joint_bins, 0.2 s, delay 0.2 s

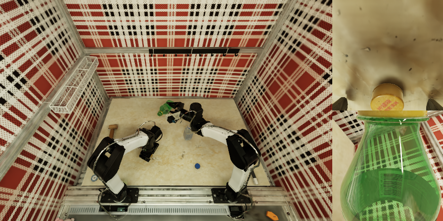R joints 30 107 68 36 -29 -73, 435 42 250, 52 86 -4, 30 -13 95, 55. L joints -33 96 55 -49 0 -95, 227 155 19, -1 0 -100, 88 -48 -1, 79. Camera -110 53 883, 63 0 -77, 0 -100 0

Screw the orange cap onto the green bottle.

128 128 128 128 128 128 42 129 129 129 127 129 129 99
